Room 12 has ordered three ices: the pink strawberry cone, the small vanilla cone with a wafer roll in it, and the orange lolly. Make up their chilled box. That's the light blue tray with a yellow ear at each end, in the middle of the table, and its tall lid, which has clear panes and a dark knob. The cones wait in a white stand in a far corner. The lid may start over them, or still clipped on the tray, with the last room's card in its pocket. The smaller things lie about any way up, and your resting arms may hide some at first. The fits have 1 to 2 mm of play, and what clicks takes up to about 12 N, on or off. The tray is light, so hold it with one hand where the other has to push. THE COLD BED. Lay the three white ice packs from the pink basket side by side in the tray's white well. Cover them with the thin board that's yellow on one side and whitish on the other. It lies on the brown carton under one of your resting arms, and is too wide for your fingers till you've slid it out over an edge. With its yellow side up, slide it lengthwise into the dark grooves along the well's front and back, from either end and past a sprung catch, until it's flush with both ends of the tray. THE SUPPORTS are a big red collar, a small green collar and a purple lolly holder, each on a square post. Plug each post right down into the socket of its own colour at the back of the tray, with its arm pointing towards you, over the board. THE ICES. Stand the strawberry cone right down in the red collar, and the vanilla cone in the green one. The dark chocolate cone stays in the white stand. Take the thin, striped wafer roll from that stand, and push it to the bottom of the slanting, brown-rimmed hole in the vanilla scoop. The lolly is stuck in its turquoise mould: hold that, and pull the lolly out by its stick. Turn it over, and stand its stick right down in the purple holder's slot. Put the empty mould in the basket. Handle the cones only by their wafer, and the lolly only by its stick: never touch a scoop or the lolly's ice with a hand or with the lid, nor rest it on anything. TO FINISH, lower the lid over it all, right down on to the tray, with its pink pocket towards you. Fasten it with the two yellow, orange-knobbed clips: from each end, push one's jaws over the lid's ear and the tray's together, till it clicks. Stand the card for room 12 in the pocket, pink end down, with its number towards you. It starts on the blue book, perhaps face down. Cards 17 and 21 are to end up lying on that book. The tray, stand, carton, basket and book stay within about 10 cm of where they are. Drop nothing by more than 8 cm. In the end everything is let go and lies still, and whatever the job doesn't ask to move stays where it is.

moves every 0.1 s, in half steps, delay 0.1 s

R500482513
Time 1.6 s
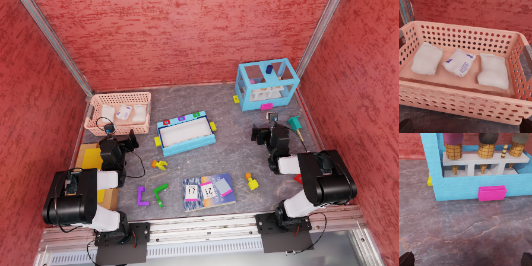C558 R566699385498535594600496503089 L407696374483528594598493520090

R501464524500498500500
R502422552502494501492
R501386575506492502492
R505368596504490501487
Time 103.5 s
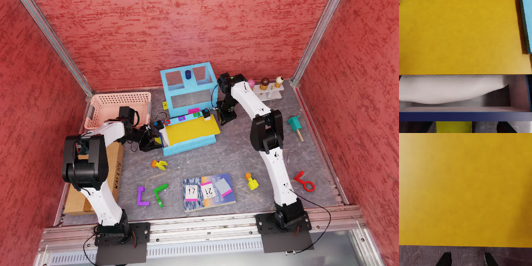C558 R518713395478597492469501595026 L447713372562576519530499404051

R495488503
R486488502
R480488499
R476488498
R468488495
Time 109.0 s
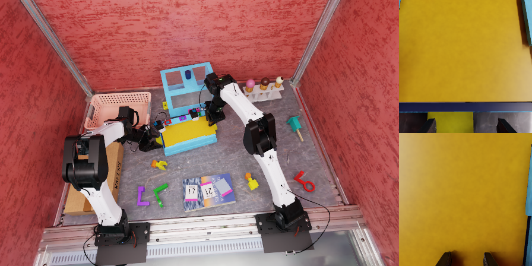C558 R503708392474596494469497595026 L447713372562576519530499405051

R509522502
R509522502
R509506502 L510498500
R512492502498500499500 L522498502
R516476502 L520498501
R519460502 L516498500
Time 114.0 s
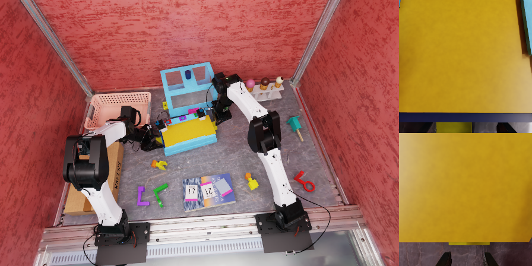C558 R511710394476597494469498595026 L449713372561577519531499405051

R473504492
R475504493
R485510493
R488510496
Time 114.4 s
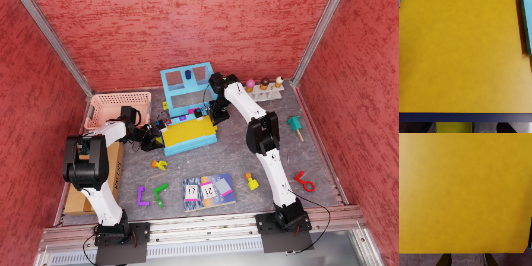C558 R509709394476597495469497595026 L449713372561577519531499405051

R473508489496498505500 L512494502504502495500
R457506483494494511500 L520488503506506492500
R445504476493492515500 L529482505509508489500
R431502471491490521500 L538476507510510485500
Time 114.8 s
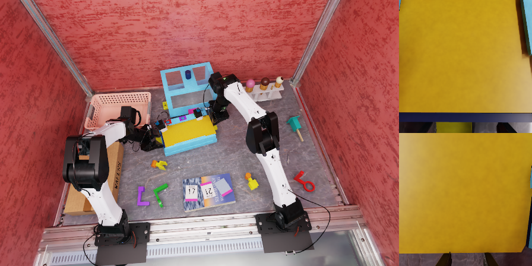C558 R508708394475597496469496595026 L449713372561577519531499405051

R423502464490490522500 L542472508512512482500
R413500461487488526500 L551466510513514480500
R413500459487488526500 L554464510513514477500
R423502462487488523500 L554462510513514477500
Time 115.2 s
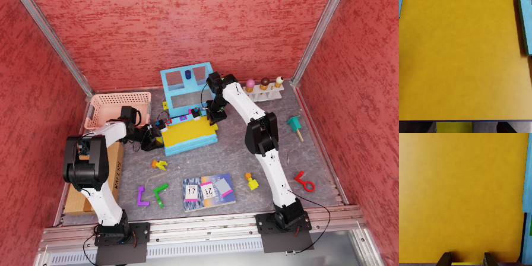C558 R500706391468594493465495594026 L452711372565574519528501404051

R458512476489494514500 L535470507511510483500
R481514492494500508500 L517480508507504491500
R514520508497506498500 L497494507502500497500
R533524516497508490500 L483504505499496504500
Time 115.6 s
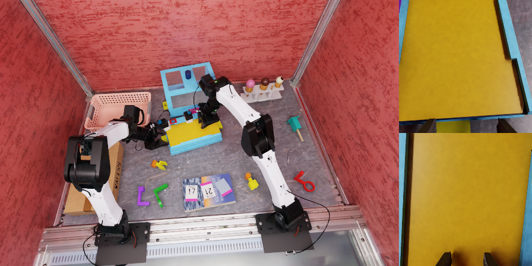C558 R494706387464593490462495592026 L456708372570569519524502403051

R547524522500510487500 L473514502495492509500
R544522522500510487500 L474516500494492511500
R542524518500510484500 L470520499493492512500
R537522512500508484500 L466522498492490514500
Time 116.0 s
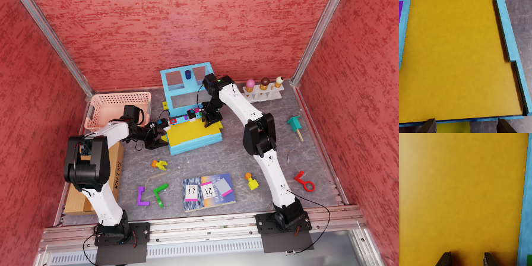C558 R500707391467594492465495594026 L456708373570569519525502403051

R532522508498506486500 L464524497490490515500
R532522508498506486500 L464524497490490515500
R537522509498506486500 L465524495490490515500
R541522510498508483500 L465524495492490517500
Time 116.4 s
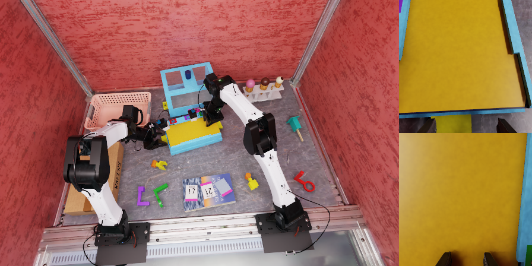C558 R500707391468594493466495594026 L454709372568571519527501404051

R547524512499508482500 L465524495492490517500
R548524513499508482500 L467524494492492514500
R547524512499508482500 L469522493492492514500
R545524511499508482500 L474520494491492511500
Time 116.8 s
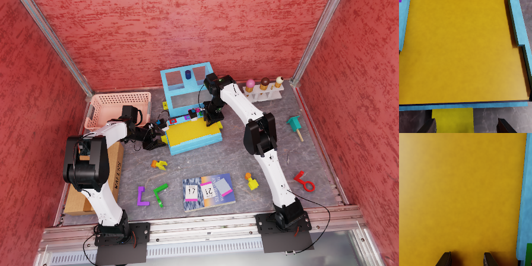C558 R501707391468595493466495594026 L452710372566573520528501404051

R545524511499508482500 L477520494491494511500
R545524511499508482500 L477518494493494509500
R544524509499508482500 L477518494494494511500
R542524508498506483500 L480516497495494509500
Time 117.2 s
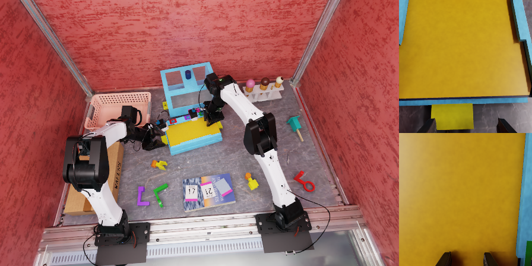C558 R502707392469595494467495594026 L451711372564574520529500404051

R536524506498504483500 L488512496495496506500
R530522504498502486500 L495508496
R526522503498502486500 L498504499
R524522502497502488500
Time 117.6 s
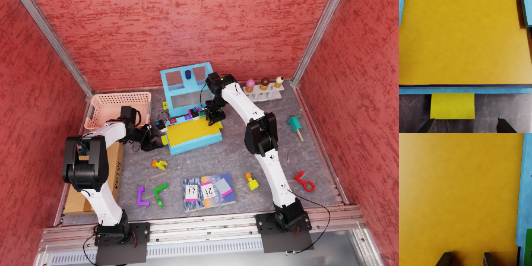C558 R503707392470595495468496595026 L449712372561576520530500405051

R523522500497502488500
R522522502497502490500
R520522501497502490500
R520522501497502490500
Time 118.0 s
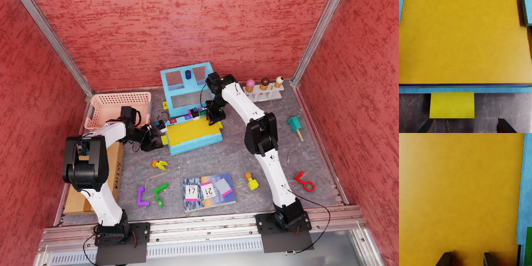C558 R504707393471596495468496595026 L449712372561577519531499405051

R520522501497502490500
R520522501497502490500
R520522501497502490500
R518522499497502490500
R518522499497502490500
R518522499497502490500
R517522501497502490500
R517522501497500490500
R517506501498500493500 L509500502
R517492501498500496500 L519500502
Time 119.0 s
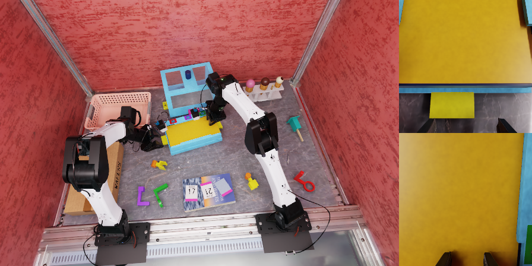C558 R504707393472596495469496595026 L449712372561577519531499405051

R514476501 L523500503
R498462499499498507500 L526500506
R492440478498494512500 L525500507
R494424457496492515500 L524502509
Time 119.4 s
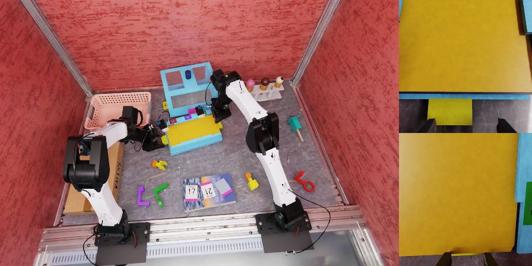C558 R512707395479598496472498596026 L452712371562576519531498405051

R490422458500490516500 L517502508
R505408458505492517500 L511502509
R515406458508492516500 L507502508
R525410456506492515500 L505502507
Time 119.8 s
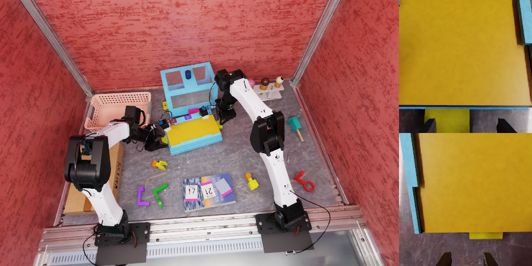C558 R519701388482598491472504596026 L453712372562576519532498405051

R510422472510490516500 L505502507
R484468500509490517500 L505502507
R464510520508490516500 L503502505
R454538532505490517500 L502502504
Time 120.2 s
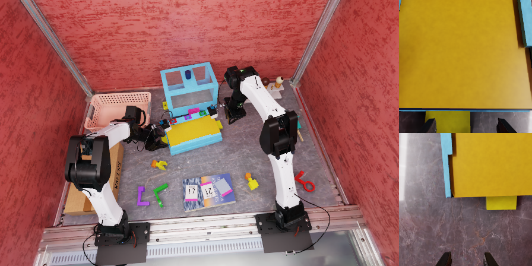C558 R525696386482598493472502596026 L454712372562576519531498405051

R454546532503492515500 L499500504
R449544531503492515500
R447524532506492518500
R444510532508492519500
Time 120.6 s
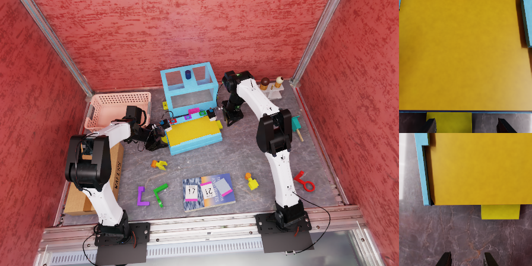C558 R524706390484598491472504596026 L454713372561577520531499405051

R443504529508492519500
R445504520506492518500
R448500514506492518500
R447498512506492518500
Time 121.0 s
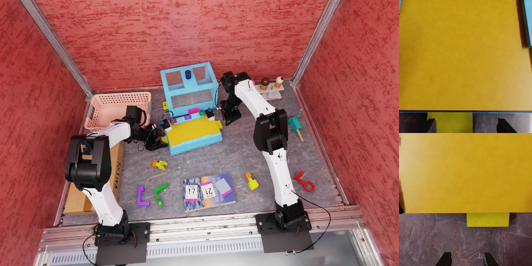C558 R523710393484598492472503596026 L454713373561577520531499405051

R448496514505492519500
R446498516505492519500
R448500514503492518500
R448496507503492518500
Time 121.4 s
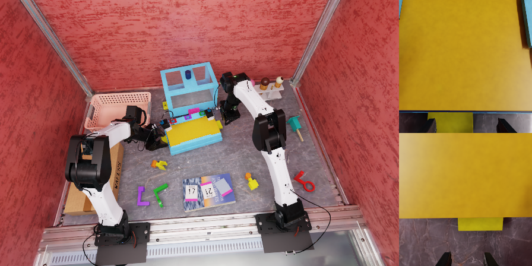C558 R523711395484598493471502596026 L454713373561577520531499405051

R449490503503492518500
R452484500503492518500
R452484500503492518500
R452484500503492518500
R452484500503492518500
R458484502503494518500
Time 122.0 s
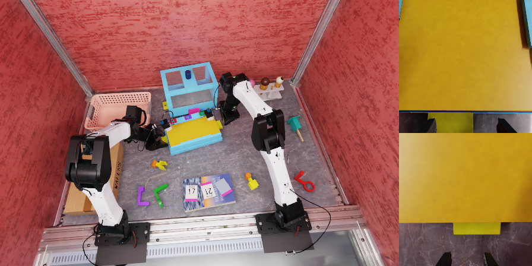C558 R522712396483598493471501596026 L454713373561577520531499405051

R462486500502494514500
R471490498501496511500
R483494496499498507500
R497504495
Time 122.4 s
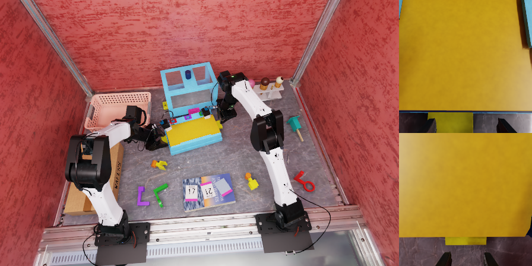C558 R516710397476597495468497595026 L454713373561577520531499405051

R504504495
R505504497
R505506497
R505504497
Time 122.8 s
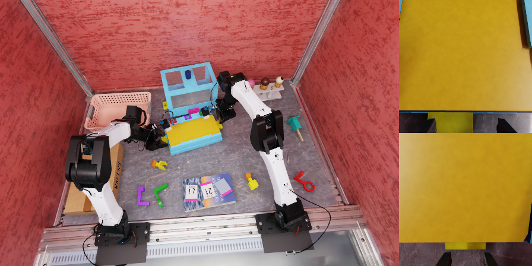C558 R516710396476597495468497595026 L454713373561577520531499405051

R505504497
R506502499
hold
hold
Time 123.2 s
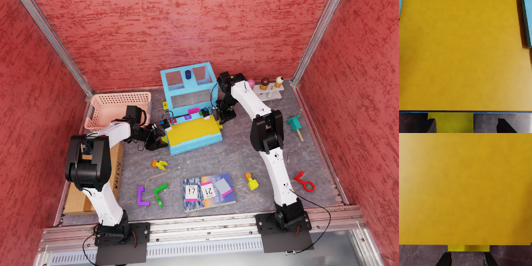C558 R516711396476597494468498595026 L454713373561577520531499405051

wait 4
R493498499
R485498496
R481498495
R474498494
R472498493
R473496496
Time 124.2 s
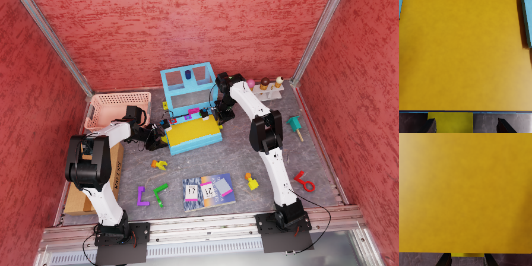C558 R514711394477597493468499595026 L454713373561577520531499405051

R480496499
R480496499
R461494492500498510500 L513490503504504495500
R440490483496494517500 L526482506509508489500
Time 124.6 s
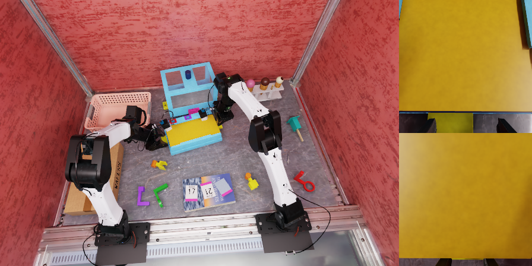C558 R514711395478597494469499595026 L454713373561577520531499405051

R423486474494490523500 L538474507510510485500
R405482468493488531500 L544466509513512480500
R393478461491486534500 L550462512515514478500
R379476452489484540500 L558454513518518474500
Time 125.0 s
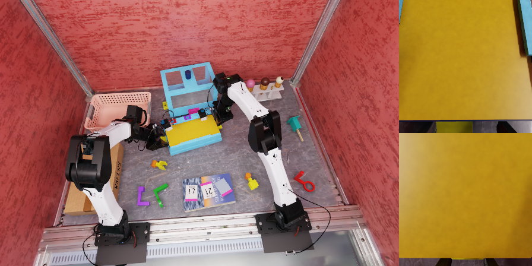C558 R513711394478597494469499595026 L455712373562576520531500405051

R372472449489482542500 L564450513520520472500
R364470445488480547500 L568446514521520471500
R364470445488480547500 L568446514521520471500
R366472447488480547500 L568446514521520471500
R366470447488480547500 L568446514521520471500
R366470447488480547500 L568446514521520471500
R366470447488480547500 L568446514521522471500
R366470447488480547500 L568446514521522471500
R366470447487480546500 L568446514521520471500
R366470447488480547500 L568446514521520471500
R366470447488480547500 L568446514521520471500
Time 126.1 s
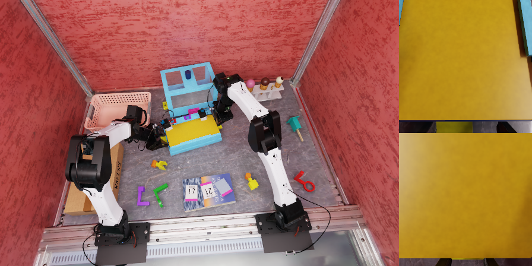C558 R513711394478597493469499595026 L455712373562576520531499405051

R366470447488480547500 L568446514521522471500
R366472447488480547500 L568446514521522471500
R364470445488480547500 L568446514521520471500
R366470447488480547500 L568446514521520471500
R500500500500500500500 L500500500500500500500
hold
R493500497
R490500497 L504498501
R490498497 L504498501
R488496498 L504498501
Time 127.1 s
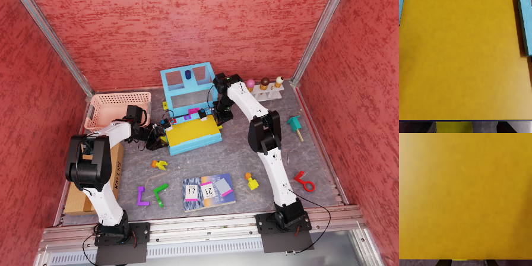C558 R514711394478597493469500595026 L455712373562576520531499405051

R488496498 L504498501
R506484502 L487486494
R522474507 L470474489
R524440502500502503500 L463440486502494497500
R522410495499506504500 L460406486507488495500
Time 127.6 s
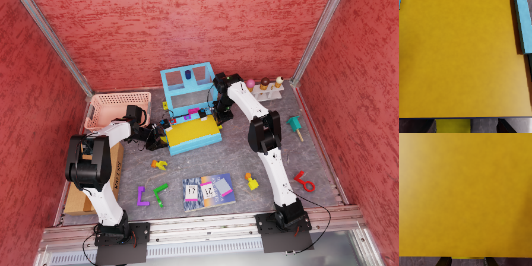C558 R513708394477597494468498595026 L453711372562576518531497405051

R493424451499526504500 L462394490515466491500
R463454402493544505500 L465402495521446486500
R444482368490556503505 L459428493521428483500
R403460397513560510505 L450448501521418481500
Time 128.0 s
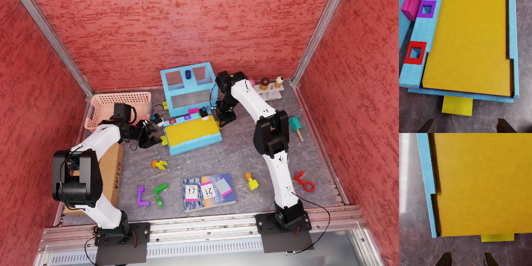C558 R513702378479597488482508598028 L449697368561571536548504412051

R394454415522564515500 L439444515525412482500
R404464415519570515500 L432434525529408482500
R411474413516572512500 L420424526532406482500
R409480409514574511500 L412420524532406482500
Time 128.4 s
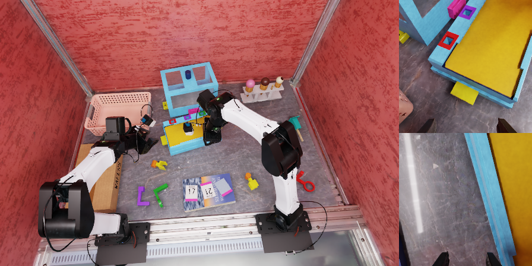C558 R496699357475597499505503600030 L442691367547562563578505437051

R407482405513574513500 L395422519532404482500
R407482402513576513500 L385424513532402482500
R408484404512578514500 L380434506529410482500
R408484404512578514500 L379442501528416484500
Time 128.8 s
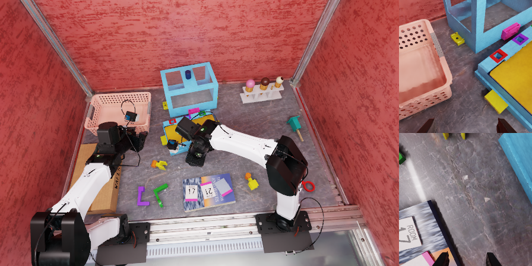C558 R481700334475597507530501596030 L430681368521551584596504474051

R411490403512580514500 L394460498523434487500
R412492402512582514500 L407472495519446492500
R410500408512584514500 L434482496515464497500
R411506413510584513500 L456484498514476498500
